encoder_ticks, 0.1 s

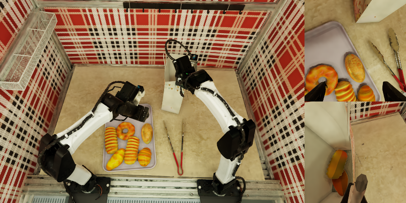R joints 28 107 108 -57 29 35, 450 -156 261, 67 -19 -72, -28 -96 0, 2. L joints -34 87 76 -51 7 -14, 296 75 189, 31 -37 -88, -41 -88 23, 82. Camera -125 15 970, 53 0 -85, 2 -100 1
2366,3263,3277,1405,2378,2441,2,1656,3036,2913,1472,2131,1884,82

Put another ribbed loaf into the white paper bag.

2366,3263,3277,1405,2378,2441,0,1636,3024,2851,1417,2113,1837,83
